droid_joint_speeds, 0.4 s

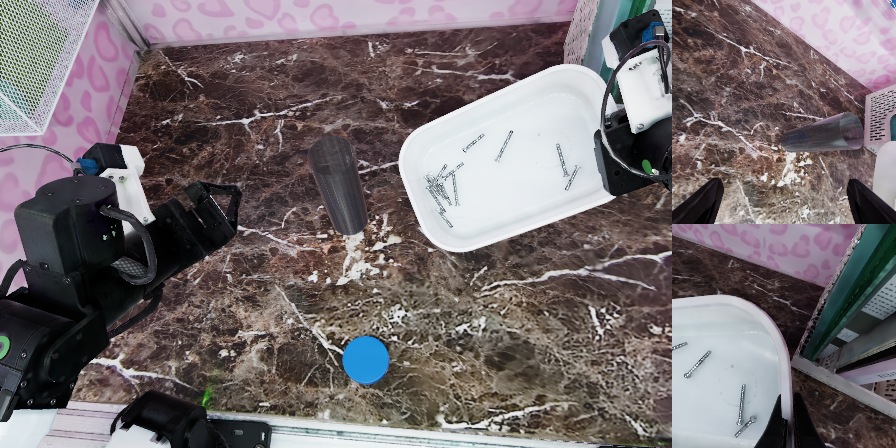R joints 21 66 62 -35 8 -4, 332 -195 246, 76 15 -63, 31 -94 15, 5. L joints -14 40 48 -44 0 -39, 241 246 229, 77 -19 -61, 20 -84 51, 92. Camera -4 -2 710, 42 17 -89, 7 -98 -16

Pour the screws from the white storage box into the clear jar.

[0.14, 0.27, 0.46, 0.23, 0.11, -0.40, 1.00, 0.00, 0.00, 0.00, 0.00, 0.00, 0.00, 0.00]
